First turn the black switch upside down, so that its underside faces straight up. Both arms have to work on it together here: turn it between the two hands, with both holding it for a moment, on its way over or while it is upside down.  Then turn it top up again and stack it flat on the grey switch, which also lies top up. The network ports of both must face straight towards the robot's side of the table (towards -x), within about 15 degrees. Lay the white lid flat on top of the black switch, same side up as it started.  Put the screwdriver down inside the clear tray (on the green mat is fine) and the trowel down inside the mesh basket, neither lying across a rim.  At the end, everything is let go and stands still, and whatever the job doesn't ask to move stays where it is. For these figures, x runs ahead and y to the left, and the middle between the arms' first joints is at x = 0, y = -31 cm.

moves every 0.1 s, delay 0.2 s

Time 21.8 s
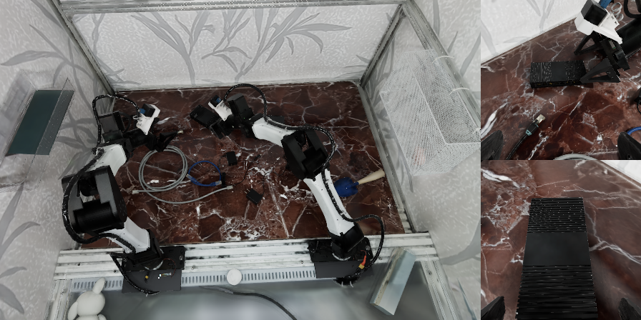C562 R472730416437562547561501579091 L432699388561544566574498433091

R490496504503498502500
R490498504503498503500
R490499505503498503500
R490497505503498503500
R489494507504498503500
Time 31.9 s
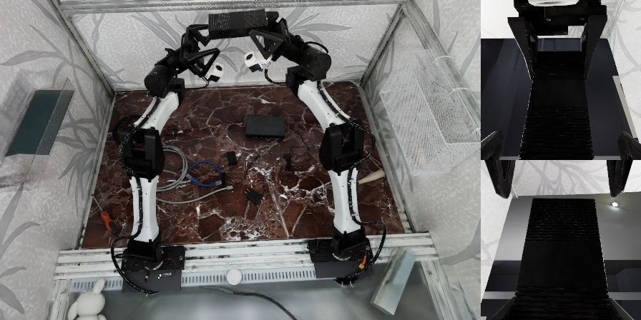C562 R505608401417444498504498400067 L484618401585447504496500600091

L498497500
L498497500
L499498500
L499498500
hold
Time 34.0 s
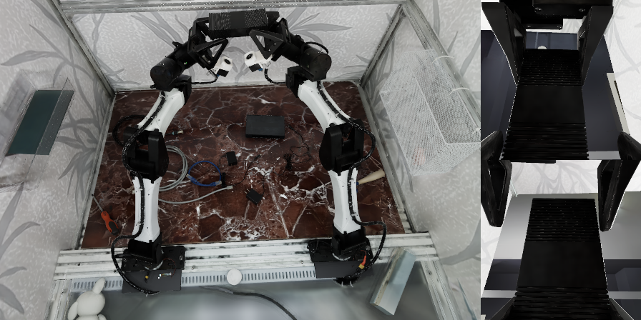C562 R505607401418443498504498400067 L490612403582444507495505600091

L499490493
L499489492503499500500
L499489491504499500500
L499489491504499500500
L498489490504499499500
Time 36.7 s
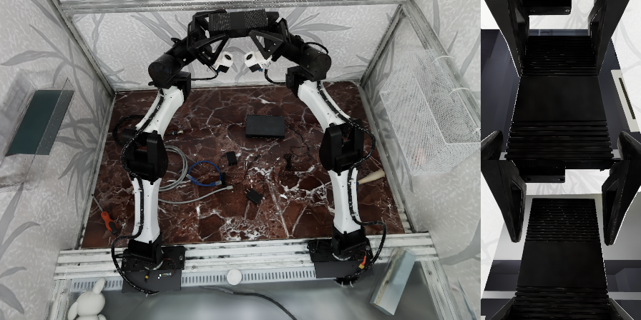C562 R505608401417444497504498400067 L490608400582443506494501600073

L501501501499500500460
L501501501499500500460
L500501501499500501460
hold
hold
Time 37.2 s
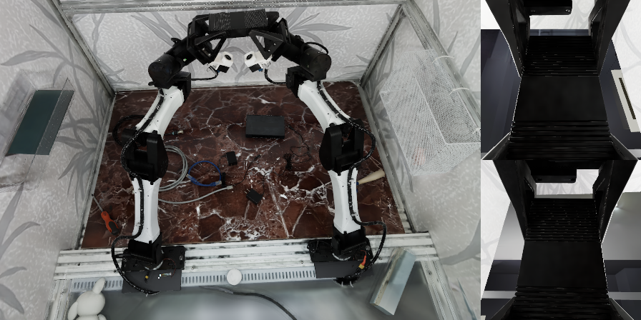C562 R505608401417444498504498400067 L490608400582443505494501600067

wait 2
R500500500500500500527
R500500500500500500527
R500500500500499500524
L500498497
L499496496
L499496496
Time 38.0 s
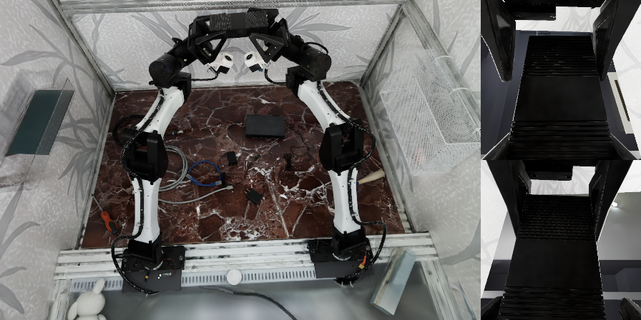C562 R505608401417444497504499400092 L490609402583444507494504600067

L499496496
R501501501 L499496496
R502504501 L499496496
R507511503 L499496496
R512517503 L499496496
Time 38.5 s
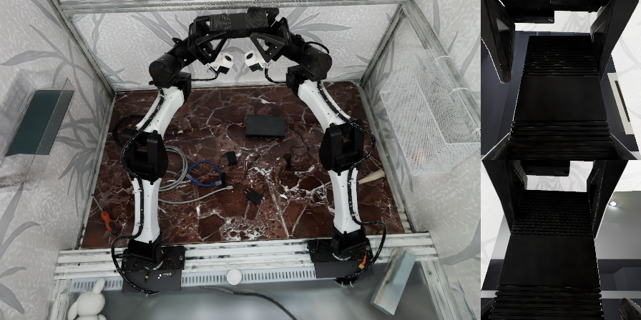C562 R505606400418443496505499400092 L490609401583444507495504600067

R518524503495501499500 L500500496499500499490
R522527500493500499500 L502503496496500499490
R525519491489500500500 L504512497488500499490
R527507481488500502500 L505517496483500499490
R527500475484501503500 L507519494479500498490
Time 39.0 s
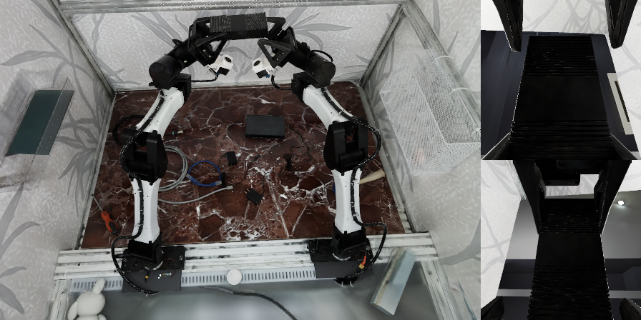C562 R512617404417444504503489401092 L491612401583445509495508600067

R527497474481502504500 L507519495476499497490
R527499479478502505500 L506521498474498496490
R527503486475503505500 L505524501472498496490
R527508492472503505500 L505526503471498496490
R527513496469504504500 L505528504470498497490
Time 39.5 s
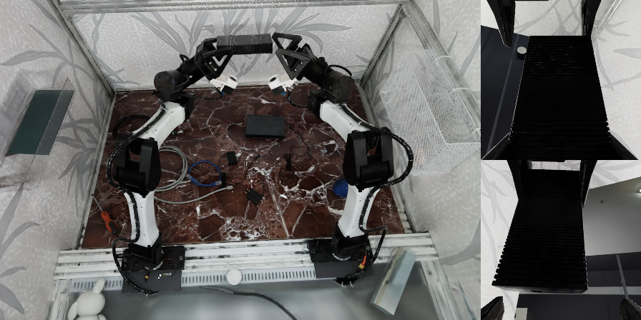C562 R523617393417446518501467405092 L495622397583450523496535594067

R526516495468504504500 L505529504470498497490
R524518494468504504500 L505529503470498497490
R519525489468503504500 L505530502470498497490
R515533487467503504500 L505531502470498498490
R510541484467504503500 L505531502470499498490
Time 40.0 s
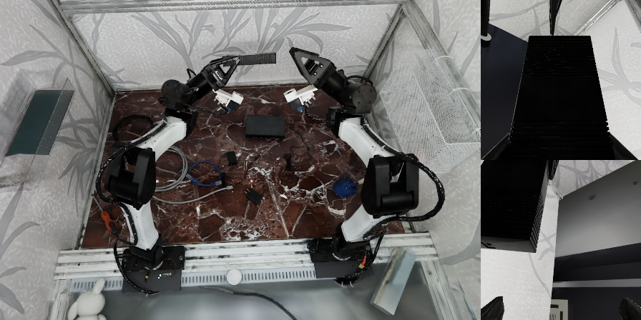C562 R534620387420454538497439421092 L498633397582459540496566575067

R508544482467504503500 L504530501471499498490
R505537489474504502500 L502523501478499498490
R504539489474504501500 L503523500478499498490
R504544488472504501500 L504524499477499498490
R503542490476503501500 L503520497481500498490
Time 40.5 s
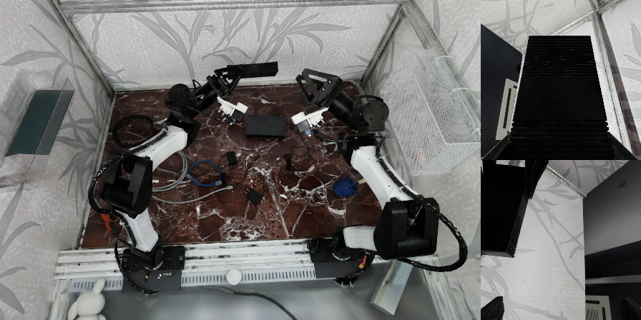C562 R537628377422467553496418443092 L500644398580473553496586551067

R502541485476503500500 L504522496480501498490
R500544483473503500500 L504523497478501498490
R499542486476503500500 L503520496482501498490
R495543482475502500500 L505521496481501498490
R492547481473502499500 L505523496479501498490
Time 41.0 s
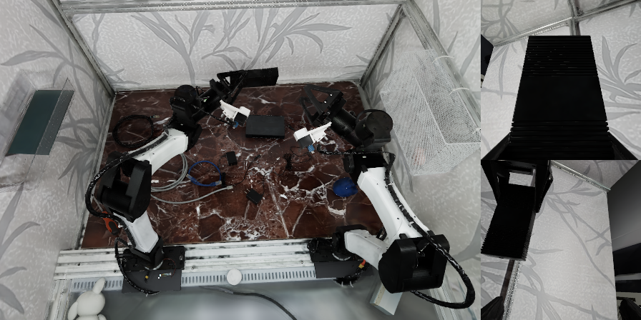C562 R539638368424482563493407464092 L501653398579486559496596528067

R492546484475502499500 L505519496482501498490
R492546480474502499500 L505519496481501498490
R492549479472503499500 L506520496479501497490
R493546483474502499500 L505515496483501497490
R493546479473503498500 L506515496481502497490
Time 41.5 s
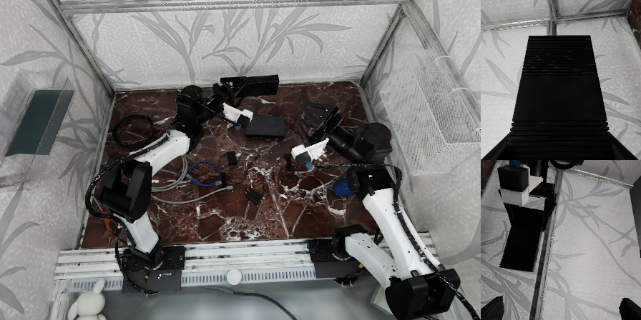C562 R537646358425497567491401486092 L503662399578501562496600504067

R493548477472503498500 L507516497480502496490
R493543480475502498500 L507511497483502496490
R493542478476503498500 L509512499483502496490
R492542476475504498500 L511516500481502496490
R491537476477503498500 L511515501483502497490
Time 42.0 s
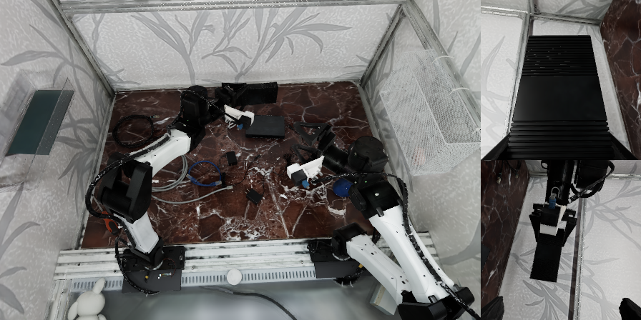C562 R534656348427515567489401511092 L503670398577514562498598481067

R490537475478504498500 L511521502482502497490
R489536475478505497500 L511526503480502498490
R486534472479504498500 L511527503480502498490
R486533473479506498500 L512527503480503498490
R487531474479507498500 L512526502480503497490
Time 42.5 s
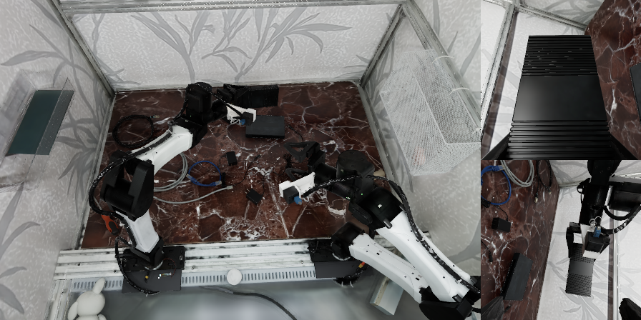C562 R528667335427534559484407534092 L504676400576525559500592461067

R485531474480508498500 L512525502480504497490
R491524485484508498500 L511519499484504496490
R490522485485508498500 L511519499484504496490
R488521482484508499500 L511520499483504496490
R480522472483505499500 L512521501482504496490
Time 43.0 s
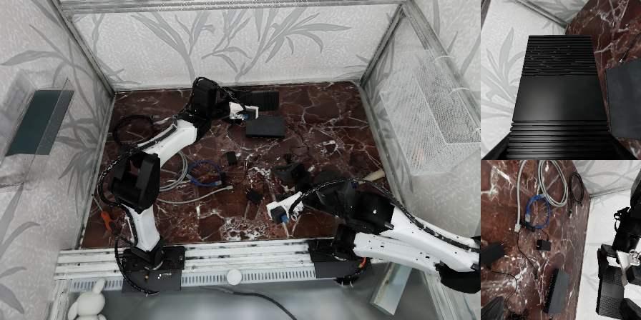C562 R522678324431550552481418553092 L506683402576536554502582443067

R485517480486505500500 L511518499485505496490
R487517482486507500500 L511520498484505496490
R485517478485507501500 L511521499483505496490
R480521470483505501500 L512523501481504496490
R484517477486504501500 L510519499484504496490
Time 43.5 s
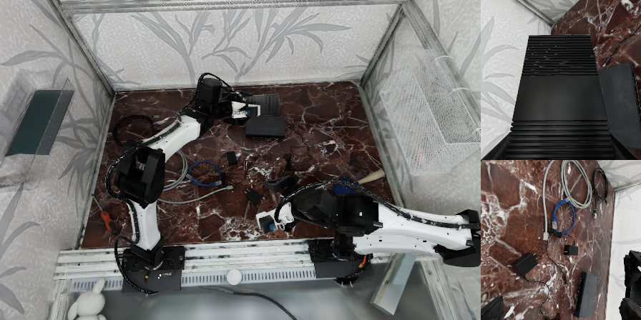C562 R516685314434561544480429567092 L508689403576544548503571430067

R486518479485505500500 L508521499483504496490
R486519476484504500500 L508523499482504495490
R482523468482502500500 L509524502480504494490
R482525464480502500494 L509528502478503494490
R481528462479501500494 L509529502477503494490
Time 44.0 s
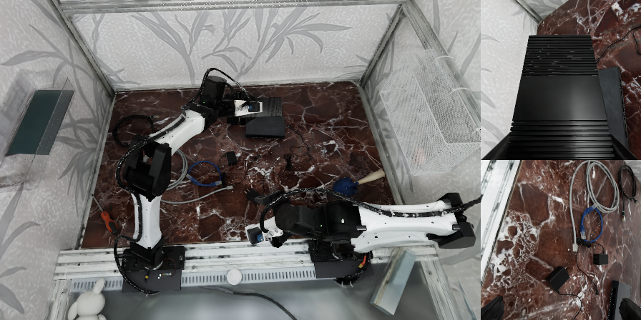C562 R511694304437570535479442579092 L510695405577550540505558419067

R481528461478501501500 L509528501477503494490
R481528460478501502495 L509528500477503493490
R482532459477501501495 L509528500477503493490
R483536459478500500500 L509528499477503493490
R484537459477500499495 L509528499476504493490
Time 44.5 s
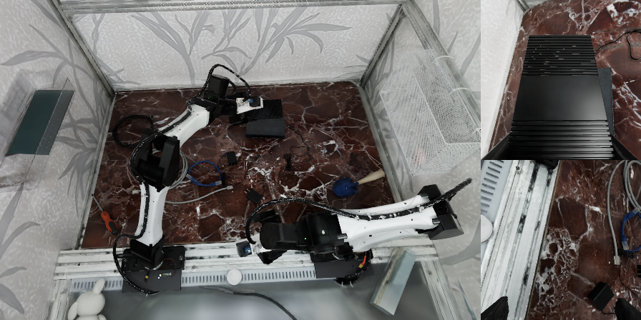C562 R505704291441578519479461590083 L512704409578555530509538408067

R485533460478499500495 L508527498477504493490
R486529463479499500500 L507525496478504493490
R489523468483499501500 L505521494481503493490
R491520471485499501500 L505518493483504494490
R493518474487498500500 L506515493485504494490
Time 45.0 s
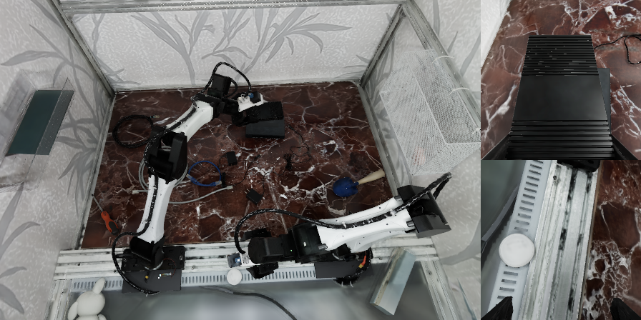C562 R500715280443582504480481596078 L513712412580557520512519402067

R495518477488498499500 L506514494487504494490
R497517480490498499500 L505514492487504494490
R499516481491498499500 L504514493488504494490
R500515482492497499500 L504513494489504494490
R500514484493497499500 L503512494490504494490
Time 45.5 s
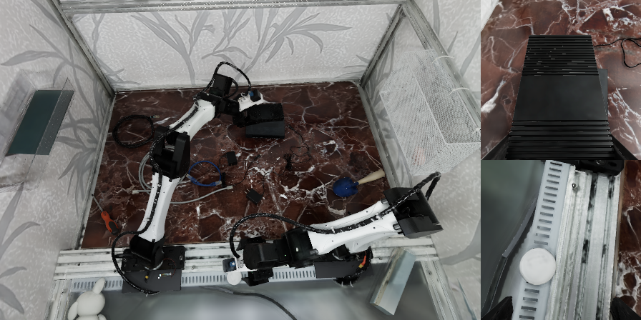C562 R498718275443582496480491598078 L514714412581557515513509401067

R501514485493497498500 L503512493490504494490
R501515485493497498500 L504512493490504494490
R502514486494497498500 L504511493491504494490
R503512488495497498500 L504510493493504495490
R504511489496497498500 L503509492493505495490
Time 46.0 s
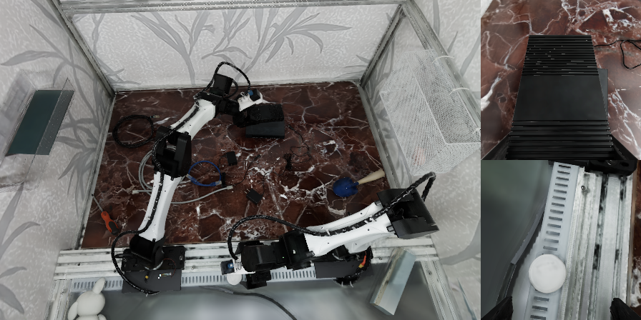C562 R496720273443581492480496598078 L514716413582556513513504401067

R505510490497497498500 L503508493494505495490
R505511491497497498500 L503508493494505495490
R505511491497497498500 L503509492494504495490
R505509493497498498500 L502508493495504495490
R503505495 L502504494496503496490
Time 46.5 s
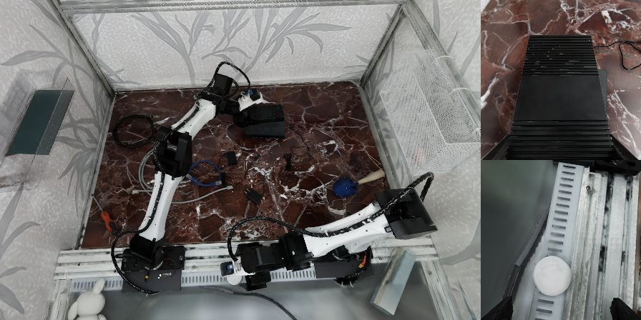C562 R497722271443582490479498598078 L515717413582556511512502401067

R500501497 L502502495498502497490
L502501497
L501501498
hold
hold
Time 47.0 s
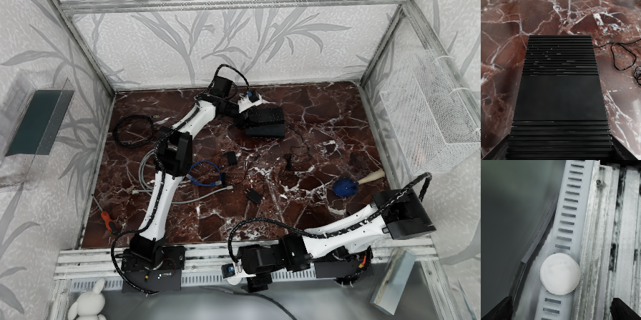C562 R497723270444582487478500598078 L515718411584553507510497401067

L501498501
L501498500
L501497500
L500498500
L501496500
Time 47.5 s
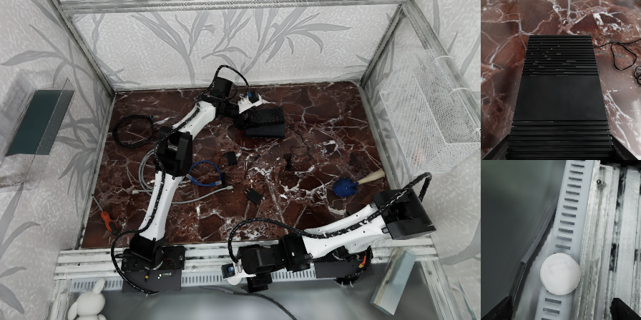C562 R497723270444582487478500598078 L515719411585553507510497401067

L500496501
L500496501
L500496501
L500496501
L500496501
L500496501
L500496501
L500496501
R497504500 L500500501501501500490
R494507499 L500503501
R488512498 L500509501500503500490
R484512497 L500514500500504500490
R482510497500499503500 L501519500500505500490
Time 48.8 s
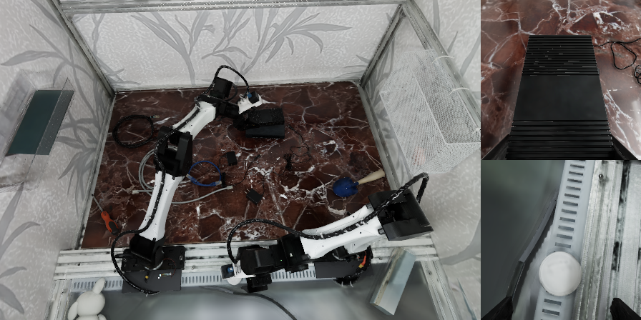C562 R497726270446584488478500598078 L515719411585553507510498401067

R483503497500499504500 L499526497497505501490
R485500498500499505500 L498532495495504501490
R487499498499499505500 L498531494495503501490
R488500498499499505500 L498526494495503500490
R491503499500499504500 L498527495495503500490
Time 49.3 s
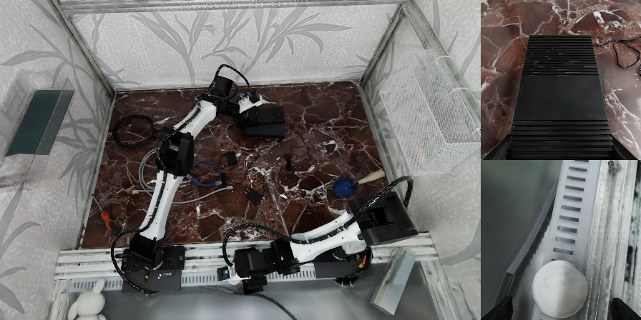C562 R494732269447584488478500598078 L516719412585553507507502400067

R493504499500499503500 L498528495495503500490
R495505499 L498529495495502500490
R495504500 L498527495496502500490
R495502500 L498524496496502500490
R496500500 L498523496496502500490
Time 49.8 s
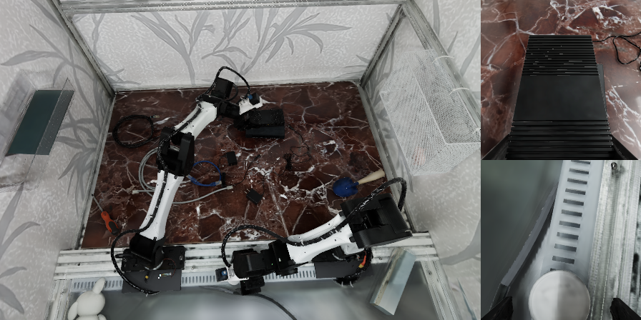C562 R493734269446583488478500598078 L516722412585553506506501400067

R498500500 L498522496496502500490
L498522496496502500490
L498522496496502500490
L498522496496502500490
L498519497496501500490
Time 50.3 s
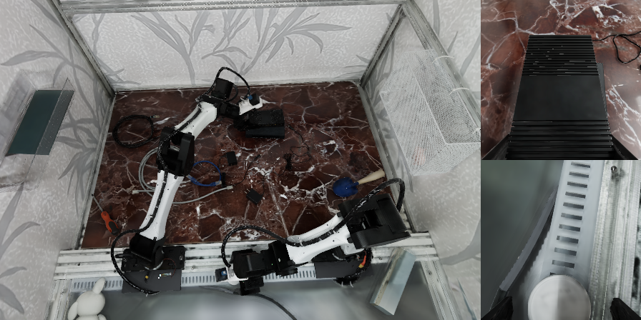C562 R492734269445582488478500598078 L516723412585553505506501400067

L499512498
L500503499
hold
hold
hold
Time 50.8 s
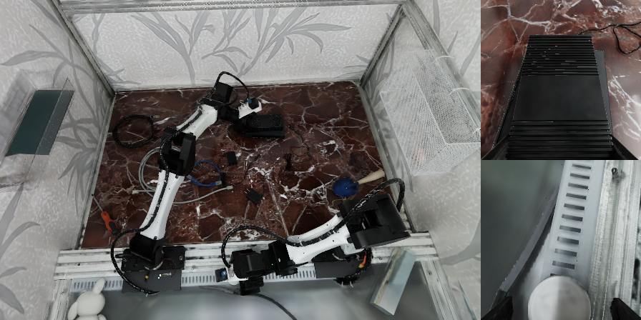C562 R492734269444582487477499597078 L515728411585553503505498400067

R500500500500500500495 L500499499500500500527
R500500500500500500495 L500499499500500500527
R500500500500500500490 L500500499500500500524
R500500500500501500490
R500500500500501500490
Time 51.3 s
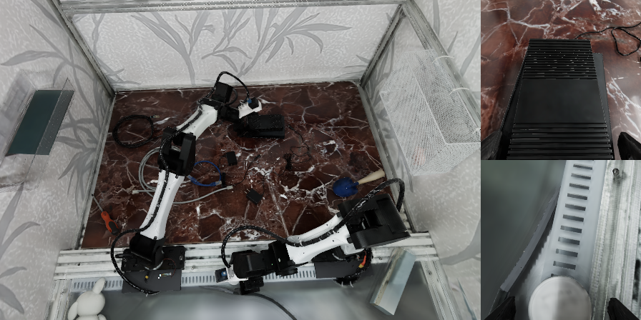C562 R492734268444582487477500597070 L516727411585552503504498400092

R500500501500501500490
R500500501500501500490
R500500501500501500490
R500500501500501500490
R500500501500501500490
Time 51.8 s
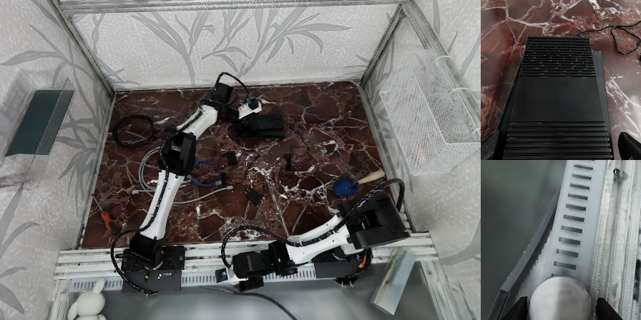C562 R492734268444582487477500597051 L515728411585552502504497400092

R500500501500501500490 L500498501
R500500501500500500490 L500498501
R500500500500500500495 L499498501
R500500500500500500495 L500498501
R500500500500500500495 L500498501
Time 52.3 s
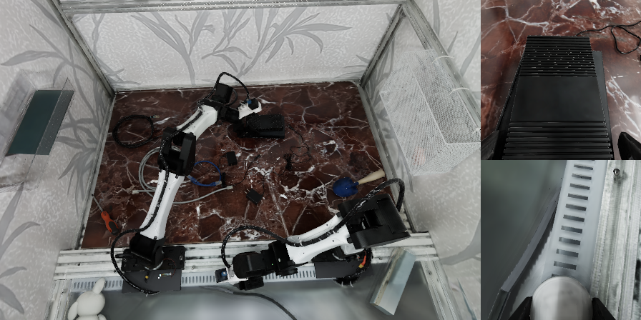C562 R492734268444582487477500597046 L515728411585552502504497400092

R500500500500500500505 L500498501
L499498501
L499498501
L499498501
hold
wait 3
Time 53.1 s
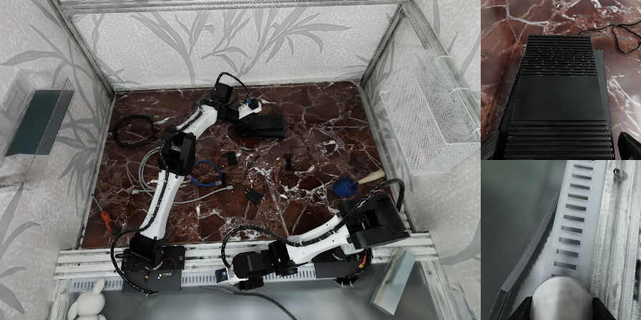C562 R492734268444582487477500597046 L515728411585553503505498400092

hold
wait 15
R500498501 L500498500
R500496500 L500496500
R500487500 L497491500
R500479500 L495487500
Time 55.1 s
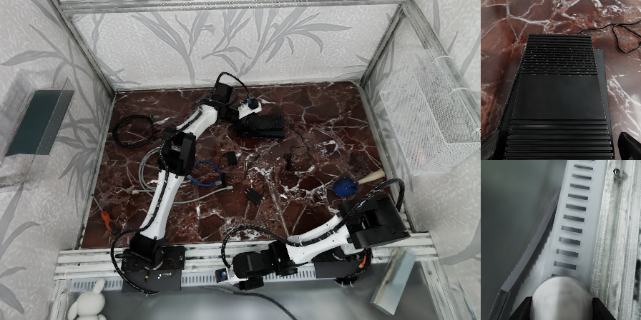C562 R492734268444582487477500597046 L515728411584553503505497400092

R502468507500503500500 L491479501
R501458513500505501500 L487474502
R504459524500509502500 L482472502
R510466533500512501500 L478473500
R513477533500512499500 L480478498
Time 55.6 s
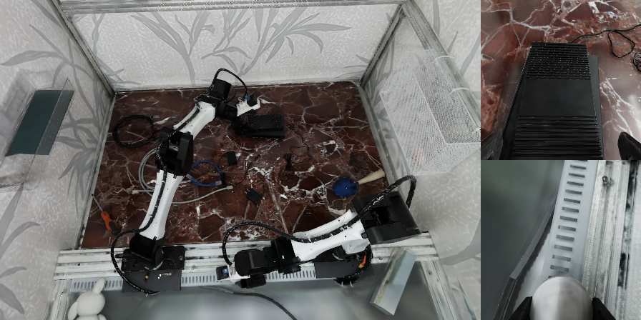C562 R493725271443582488480500598046 L512721411584554504506497400092

R516482534500512498500 L480482494
R517484536500512498500 L479485491499501499500
R519483539500513498500 L477486489498500499500
R520483540500514499500 L474491484496496499500
R520485539500513498500 L473496482496493499500
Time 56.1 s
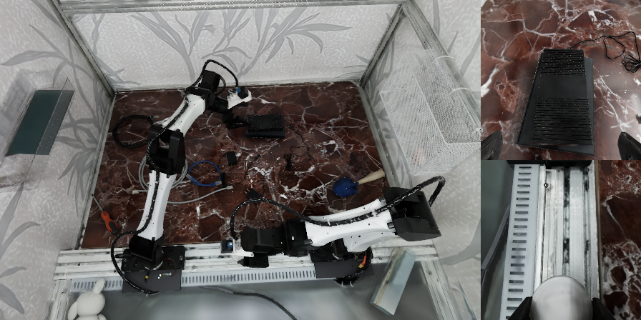C562 R497718287442581499499500600046 L503711410584554506508499400092

R520485538500513498500 L473500481495491499500
R515490524500508498500 L484500492499493498500
R513486524501508499500 L483502494499491499500
R512483528501508500500 L478507490498488500500
R514479536501511501500 L471510483496484501500
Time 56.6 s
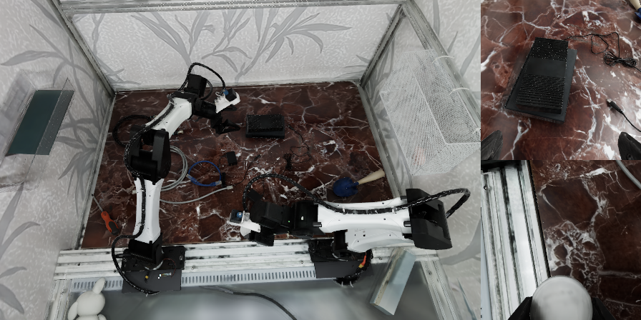C562 R504715301445583510518500598046 L494707402584554510516493402092

R508479526501507502500 L478507492499487501500
R507478523501506502500 L479504496500486501500
R508478526501506502500 L478506494499485501500
R511475534500509502500 L471511485496483502500
R507478525501506503500 L477509493498487501500
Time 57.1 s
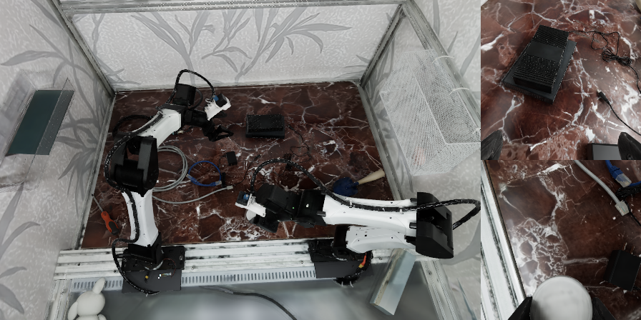C562 R509712314448583519533500594046 L486707393581555520531488406092

R505479523501505503500 L477507494499486501500
R507481526501505502500 L475509491498485502500
R509479535501508502500 L469513483495483502500
R508482541501508502500 L467510484496481502500
R507487539500506501500 L466509485496481502500
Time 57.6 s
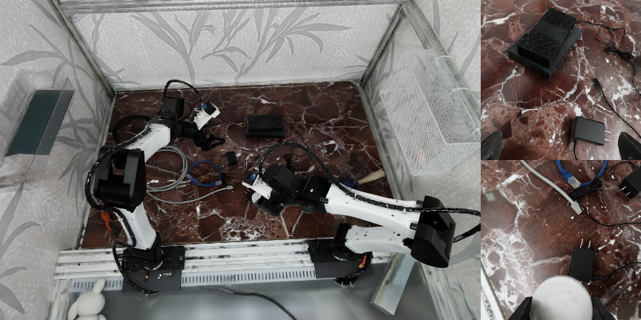C562 R514708329451583528549499587046 L476707384576558530547483414092

R506491539500505501500 L467510484495481502500
R504491540501504502500 L467511484495481503500
R502491541502503503500 L467512483495481503500
R500489543503503504500 L466513482494481503500
R495487531504501504500 L475513490495486502500
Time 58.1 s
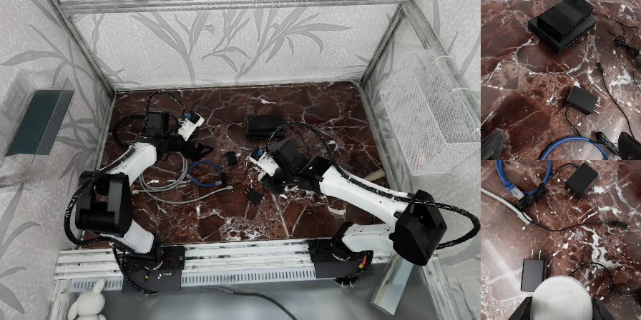C562 R519709345458585532561500579046 L464706374567561543565479427092

R495486532504501504500 L475514489495485502500
R497486537504502504500 L473517484493485502500
R498488546504503504500 L467519477491482503500
R498488535504502504500 L475515485493486503500
R497488534504502504500 L475516484492486503500
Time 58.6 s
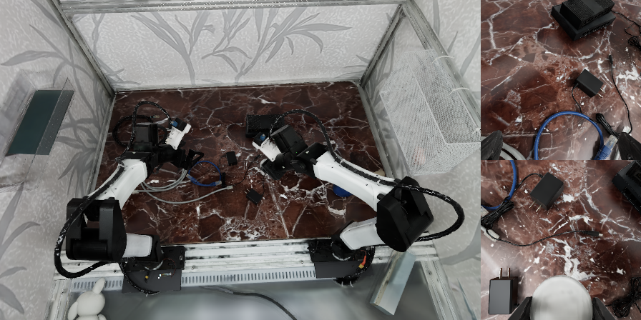C562 R521710359461585536568500573046 L454705367558563552578478441092

R497487537504502504500 L473520481491485502500
R498488546504504504500 L466522475489483502500
R499488536504502503500 L475519481491487502500
R499489535504502503500 L475518481491487502500
R499488538504503503500 L474521478489486502500
